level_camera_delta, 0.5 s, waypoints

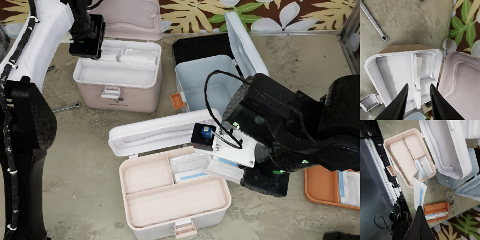R 109 500 230, -24 94 25, 25 -19 95, 1. L -211 616 607, 3 93 36, 9 -36 93, 42. Camera 789, 0 84 54, 100 0 0

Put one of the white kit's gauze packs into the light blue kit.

R564502537498527504499 L500500500500500500499
